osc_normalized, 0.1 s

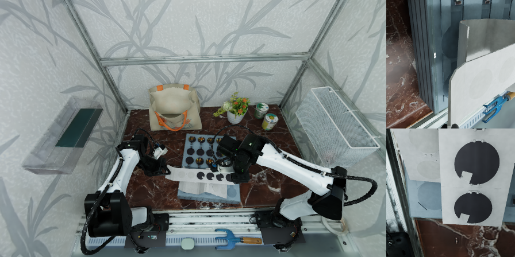R 147 -106 182, -4 1 -100, 99 -9 -4, 49. L 187 200 149, -8 -62 -78, -10 -77 63, 0. Camera -106 65 881, 60 1 -80, -2 -100 -3

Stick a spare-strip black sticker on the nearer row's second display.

[0.000, 0.000, 0.000, -0.005, 0.000, -0.002, -0.07, -0.001, -0.002, 0.002, 0.000, 0.000, 0.000, 1.00]
